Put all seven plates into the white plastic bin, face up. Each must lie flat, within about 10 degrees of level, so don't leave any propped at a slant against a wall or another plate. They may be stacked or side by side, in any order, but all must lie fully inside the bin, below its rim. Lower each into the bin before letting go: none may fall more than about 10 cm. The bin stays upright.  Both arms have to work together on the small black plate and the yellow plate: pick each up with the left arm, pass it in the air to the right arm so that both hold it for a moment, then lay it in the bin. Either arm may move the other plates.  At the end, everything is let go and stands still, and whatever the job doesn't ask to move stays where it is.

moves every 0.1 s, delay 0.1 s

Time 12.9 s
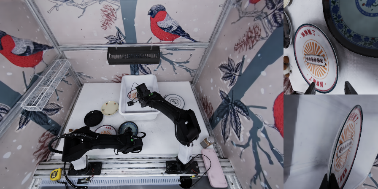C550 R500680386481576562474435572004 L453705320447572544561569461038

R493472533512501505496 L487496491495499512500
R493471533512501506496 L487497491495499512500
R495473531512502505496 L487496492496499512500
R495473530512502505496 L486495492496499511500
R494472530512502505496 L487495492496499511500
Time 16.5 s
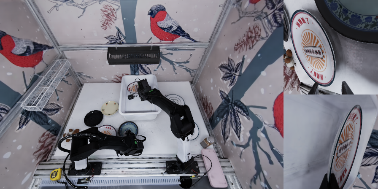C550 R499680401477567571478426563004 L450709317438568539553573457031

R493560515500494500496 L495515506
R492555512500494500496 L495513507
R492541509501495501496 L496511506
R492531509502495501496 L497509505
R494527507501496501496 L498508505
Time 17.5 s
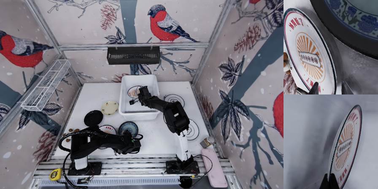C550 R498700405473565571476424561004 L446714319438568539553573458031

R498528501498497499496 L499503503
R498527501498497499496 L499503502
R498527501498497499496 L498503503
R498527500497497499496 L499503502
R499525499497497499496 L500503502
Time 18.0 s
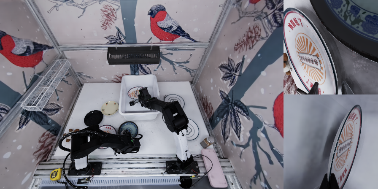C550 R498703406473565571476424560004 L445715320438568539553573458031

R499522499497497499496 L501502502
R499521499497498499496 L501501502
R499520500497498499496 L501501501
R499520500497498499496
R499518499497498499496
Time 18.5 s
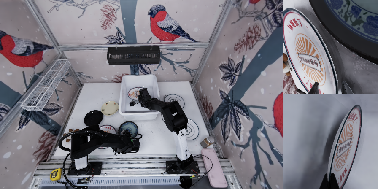C550 R498706406473566570476425561004 L445715320438568539553573457031

R499510499
R499503499
R500503499
R500503499
R500503499
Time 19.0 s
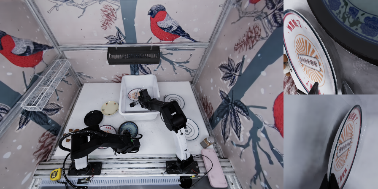C550 R498708406472566570475425561004 L445715320438568539553573457031

R500503499
R500502499
R500502498
R500502498
R500502498
R500502499
R500502499499500499534 L500500500500500500469
R500502498499500499534 L500500500500500500469
R500502499499500499524 L500500500500500500488
L501502499499499499495
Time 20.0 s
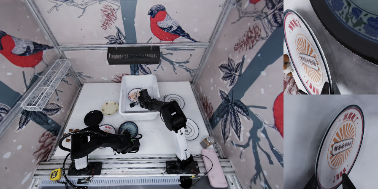C550 R498709406472567569474426562037 L445714321438567540552574457006

L502502499499499499495
L502502499499499499495
R502493496 L502495499
R504488491 L502486499
R508479486 L502474499
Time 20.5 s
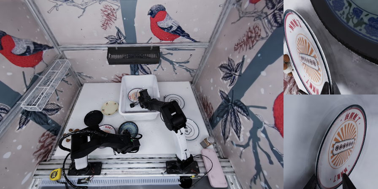C550 R498710405473568568474426562037 L445714321437567540551574457006

R512470481500501500500 L502463498
R516456483499504501500 L501454499499501498495
R517449487498506502500 L499450499499502499496
R520452490496508502500 L490446504498510503496
R522454493495509502500 L485446509498516505496
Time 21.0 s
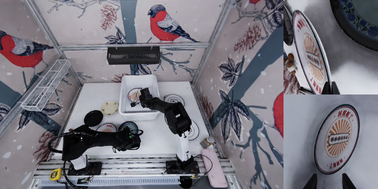C550 R501700401473569567475427564037 L448703322442571540557570457004

R527455494495510501500 L481447517499520507496
R529456493495510501500 L481447524502522508496
R531456490495508501500 L481449529504520510496
R532457488496507501500 L482450531506518510496
R534459486497506501500 L483450533507515510496
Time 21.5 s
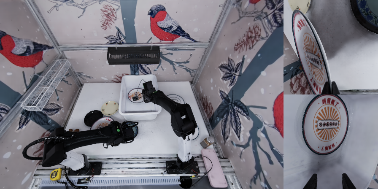C550 R509684401478572566482431570037 L443687328450572548547569445004

R533461484498504501500 L484450533508513509496
R533463482499502502500 L487449535509511509496
R533465481 L490449536510511508496
R535468481 L497451538510511508496
R536473480 L502452539511512507496
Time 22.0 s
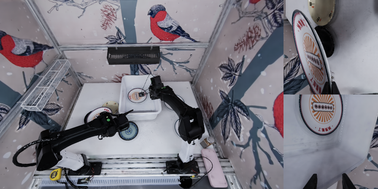C550 R522672398481572567487431571037 L439674339451568555537573442004

R537483479 L512455541511514506496
R537492477 L518459542511515505496
R537500477 L526465542510516504496
R537503479 L531469542510517503496
R536505480500497500500 L535471542510518502496
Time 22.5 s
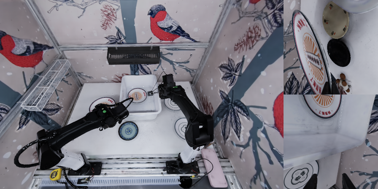C550 R538668393481573566488431572037 L445665351458565564523575439004

R535507481501497501500 L538472541510518500496
R532509483502497501500 L540473541510518499496
R530508486503497501500 L543475540510518497496
R529509488504496501500 L545477540509518495496
R528511488504496501500 L546477540508518494496
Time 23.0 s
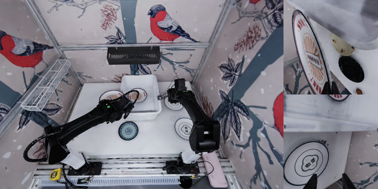C550 R553675388482574565488433573037 L457663363470562572506577436004

R526513487504496501500 L547477541508518493496
R524515488504496500500 L548477541509518492496
R522517488505497500500 L547479541509518491496
R521518488505497500500 L548479542508519491496
R519521488506498500500 L547479543508518490496
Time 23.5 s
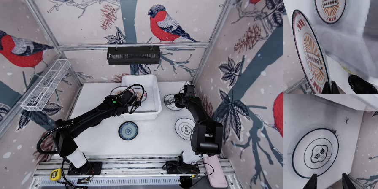C550 R565684384482574565488433574037 L469666374483565574493575434004

R517521490506498499500 L547479544508518490496
R515523490506499499500 L544482545508518490496
R513523492506499498500 L542484545507517490496
R508514495506499499500 L533479535508513490496
R506515495505499499500 L528479532508511490496
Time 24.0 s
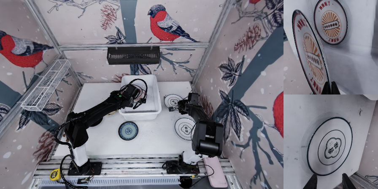C550 R573696379484573567488432572037 L480673388498570572481570431004

R505516496504499499500 L524478529508509490496
R505521493503500500500 L524478532508508489496
R503518494 L521477528509506489496
R502516494501500500500 L518477525509505490496
R502513495 L517475522510504490496
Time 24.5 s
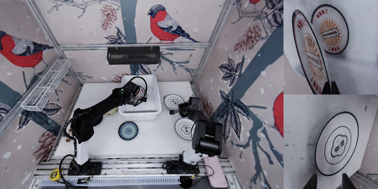C550 R575701378486571569487429569037 L482678393503573568477567429004

R502514494 L517473523510503490496
R502515493500500500500 L515473523510503490496
R501515493 L515472523510502490496
R501514493 L514472521510502491496
R502514493500501501500 L515472521510502491496
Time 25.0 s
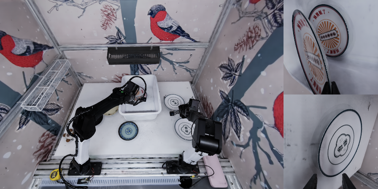C550 R576704378487570570487428569037 L482681396504575566476565428004

R501513493 L515472520510502491496
R500510493 L515471518511502491496
R499507494 L514470516511502491496
R499506494 L515469515511502491496
R499507493 L515469515511502491496
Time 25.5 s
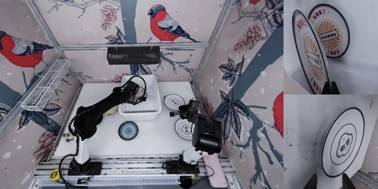C550 R577706378488569571487428568037 L482682397505575566476565428004

R499507493 L515468515511501491496
R499506494 L514469515511501491496
R499503497 L514469515511501491496
R498501498 L512473513510501492496
L509479509507501494496
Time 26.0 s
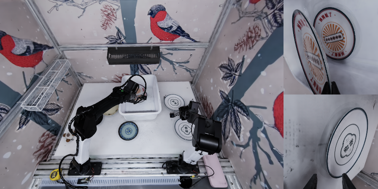C550 R576708376487570570488428569037 L484678399509571569478569431004

L505484505505501496496
L503488503503500498496
L501492501
L500493500
L498497499
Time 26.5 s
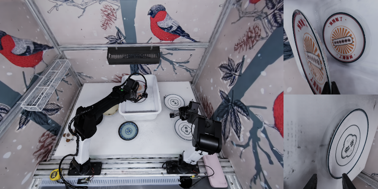C550 R576708376487570570488429569037 L486675401511568572480573434004

L498498498
L498498498
L498499498
L498499499
L498499499
L498500499
L498501499
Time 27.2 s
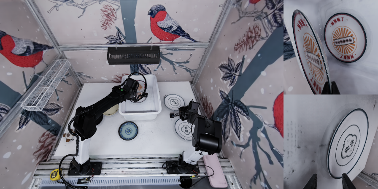C550 R576708376487570570488429569037 L486674401512568573480573435004

L498502499
L498502499
R501501502500500499493 L499509503
R501503504500500499493 L500516507
R502507507500500499495 L502527512
R503510509 L504538517
R503514512 L505553520
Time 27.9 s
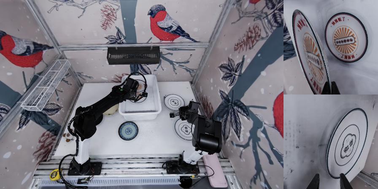C550 R576708376487570571488428569030 L486673402512567573481574436004

R503513514 L506568519
R503507514 L505562513497501502496
R502504515 L504556509498502502496
R501502516 L505546508
R501504516 L506543509
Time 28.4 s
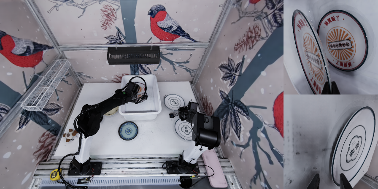C550 R576713379486570570488429569030 L486687406511567573481574435004

R502504513 L505541508
R503504511 L504543505
R503503510 L503542503497501501496
R503503511 L502540502497501501496
R503503509 L502537502497501501496
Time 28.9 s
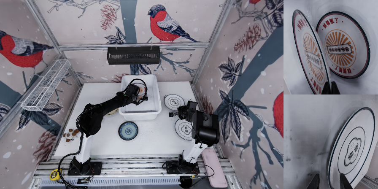C550 R576714381486570570488428569030 L487692408511566575482575437004

R503503509 L501537501497501501496
R504504508 L501537501497501501496
R503504509 L501539500496501501496
R504504509 L501541500496501502496
R504503509 L501539500496501502496
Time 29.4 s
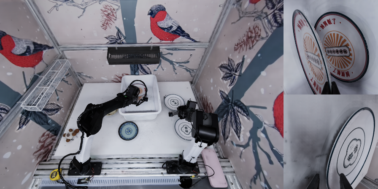C550 R576714382485570570488428569030 L487695408512565575482576437004

R504503508 L501536499496501502496
R504503507 L500533499496501501496
R504503506 L500531499497501501496
R504503506 L500530499497501501496
R504503506 L500530499496501501496
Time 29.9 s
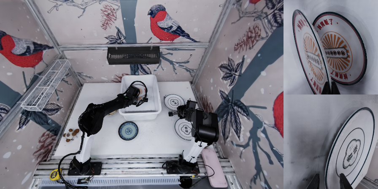C550 R576714383485569570488428569030 L487697408512565575482576437004

R503502505 L500526499496501501496
R502501503 L500518499497501501496
L501507499
L502498500
L502498500
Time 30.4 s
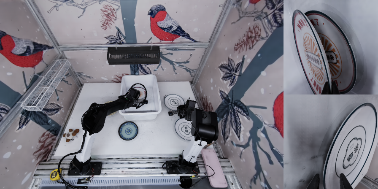C550 R576715384488570570488429569030 L487705408511568573481573435004

L501498499
hold
hold
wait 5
R500500500500500501470 L500499500500500500534
R500500500500500501470 L500499500500500500534
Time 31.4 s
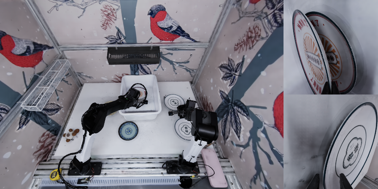C550 R577715384488570570488429569012 L487705408511568573481573435013

R500500500500499501489 L500499500500500500524
R500505495498500501494
R499507492496500501495
R498507492496500501495
R498500493496500501495 L498493494
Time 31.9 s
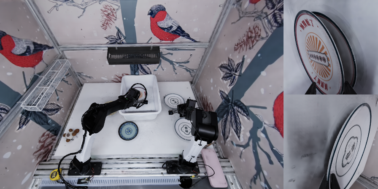C550 R577713386488568573488426567006 L487705408512568573481573435037

R499492493496500501495 L497488489
R499480493496500501495 L495478481
R498469493497500501495 L494468476499499500500
R498460494 L496461473497498500500
R498456495 L496463471494497500500
R499446503505501500496 L493469468491496501500
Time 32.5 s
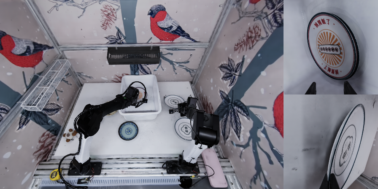C550 R576707383486573567489432573005 L486692403513566574482575436037

R500437509510502499496 L492469469491495502500
R499431514515504499496 L491467466492495502500
R498429518517505499496 L490466464493496502500
R494428520519505499496 L488470460493497502500
R493428520520505499496 L487473459494497502500
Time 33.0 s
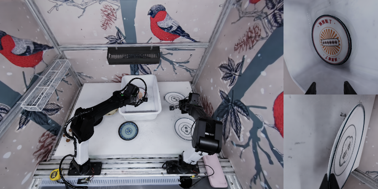C550 R574693383488571570493429570004 L485678392512570570484571431037

R490427520520504499496 L486477456495497502500
R488426521521504499496 L485482454495498502500
R484426521520503499496 L483490451494498503500
R480428520520502499496 L483496451494498504500
R475432519519501499496 L483500451495498505500
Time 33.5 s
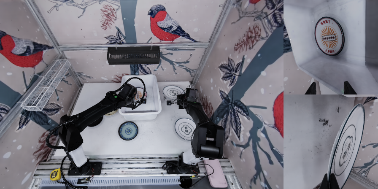C550 R567680387488564576494423564004 L483665377514570570485571431037

R471436518518500499496 L483503450495498505500
R467441517517499500496 L483507450496498505500
R466444516516498500496 L482510451496498504500
R465448516516497500496 L482517453497498504500
R465452516515497500496 L482523455497497504500
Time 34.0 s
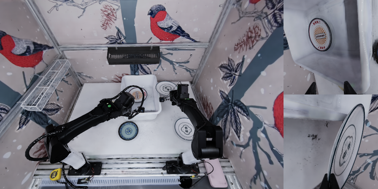C550 R552673389484561577490421560004 L480664359516571569483570431037

R464457517514496501496 L483530459498497505500
R463461518512496501496 L485533462499497504500
R462464518511496501496 L486535467500497503500
R461466518511496501496 L487535470501497502500
R461466517510496502496 L488535473502497501500
